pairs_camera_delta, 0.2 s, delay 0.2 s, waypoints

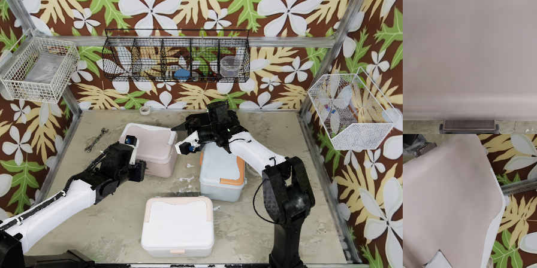R -87 12 843, -91 11 39, -26 -90 -36, 63. L -234 111 854, 12 -10 99, 98 14 -11, 56. Camera 876, 0 -63 -78

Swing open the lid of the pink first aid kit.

R: position x=-1 y=+1 z=+2 rotation rx=-0.3 ry=+0.4 rz=-0.2 grip=+1 | L: position x=+0 y=-1 z=+0 rotation rx=+0.0 ry=+0.6 rz=+0.2 grip=+1
